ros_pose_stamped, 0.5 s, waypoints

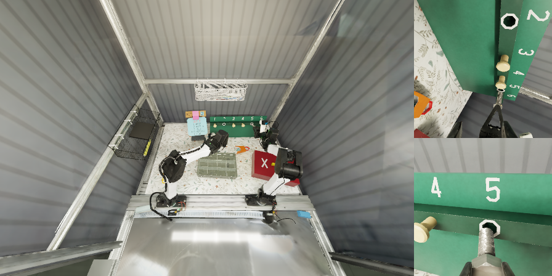R 498 -346 186, 95 24 -21, 23 -97 -6, 23. L 407 -95 205, 77 -48 -42, 44 -8 89, 34. Camera -147 49 897, 61 1 -79, -1 -100 -2
right_pose: {position: {x: 0.4984, y: -0.3461, z: 0.1864}, orientation: {x: -0.773, y: -0.071, z: -0.623, w: 0.097}}
right_gripper: {position: 0.0228}
left_pose: {position: {x: 0.4073, y: -0.0950, z: 0.2049}, orientation: {x: 0.702, y: 0.468, z: 0.220, w: 0.491}}
left_gripper: {position: 0.0341}

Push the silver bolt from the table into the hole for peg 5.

right_pose: {position: {x: 0.5052, y: -0.3443, z: 0.1826}, orientation: {x: -0.776, y: -0.079, z: -0.617, w: 0.105}}
right_gripper: {position: 0.0000}
left_pose: {position: {x: 0.4075, y: -0.0952, z: 0.2057}, orientation: {x: 0.701, y: 0.467, z: 0.220, w: 0.491}}
